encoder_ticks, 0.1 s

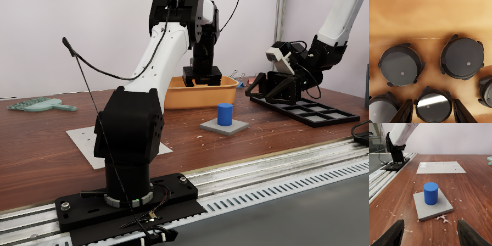R joints 10 101 29 13 -80 -57, 227 -97 69, -8 98 -17, 100 8 -2, 66. L joints -40 151 141 -65 -5 -24, 436 -43 18, 24 -7 -97, -27 -96 0, 50. Camera -429 419 266, 86 -41 -32, -43 -90 0
2160,3199,2379,2198,1141,1401,66,1595,3770,3647,1304,1986,1776,50

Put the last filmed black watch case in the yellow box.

2160,3199,2379,2198,1141,1401,67,1593,3732,3644,1300,1988,1782,52
